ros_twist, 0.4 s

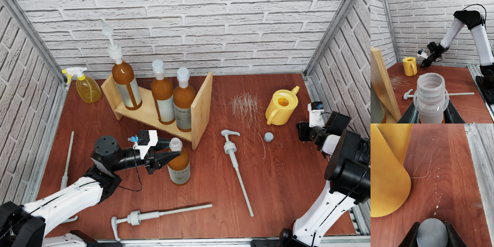R 448 -480 26, 75 4 -66, 2 -100 -4, 31. L 256 22 252, 19 -98 1, -98 -19 0, 29. Camera -49 -22 892, 52 2 -86, -2 -100 -3

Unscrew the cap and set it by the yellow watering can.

right_twist: {linear: {x: -0.001, y: 0.001, z: -0.011}, angular: {x: 0.01, y: 0.00, z: 0.00}}
right_gripper: {position: 0.000}
left_twist: {linear: {x: 0.000, y: 0.000, z: 0.000}, angular: {x: 0.00, y: 0.00, z: 0.00}}
left_gripper: {position: 0.000}
